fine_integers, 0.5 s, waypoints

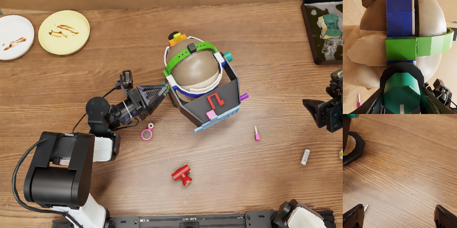R 296 -320 221, 69 33 -65, 43 -90 0, 65. L 357 70 159, 49 -87 -1, -2 -2 100, 33. Camera 36 34 888, 33 1 -94, -3 -100 -3
29579,-31968,22111,-26267,-5900,-12145,6531,35688,6950,15897,15446,3849,4184,3269

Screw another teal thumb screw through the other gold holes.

29583,-31964,22099,-26254,-5905,-12143,6578,35688,6950,15898,15453,3860,4173,2062
